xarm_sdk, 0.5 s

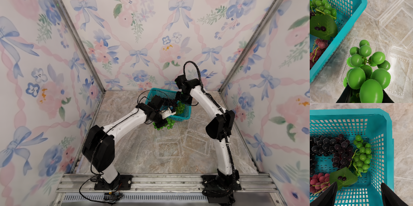R 484 -133 160, 35 -11 -93, -29 -96 0, 67. L 312 8 151, 17 -52 -84, -93 -36 4, 29. Camera -49 74 797, 63 0 -78, 0 -100 0
right.set_servo_cartesian([484.3, -132.9, 160.0, 179.9, -21.3, -16.7])
right.set_gripper_position(615)
left.set_servo_cartesian([312.2, 7.8, 150.8, 177.5, -33.0, -67.4])
left.set_gripper_position(267)

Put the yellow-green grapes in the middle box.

right.set_servo_cartesian([483.2, -139.8, 158.9, 178.4, -21.8, -17.7])
right.set_gripper_position(602)
left.set_servo_cartesian([257.4, -13.7, 172.4, 180.7, -45.9, -78.9])
left.set_gripper_position(4)
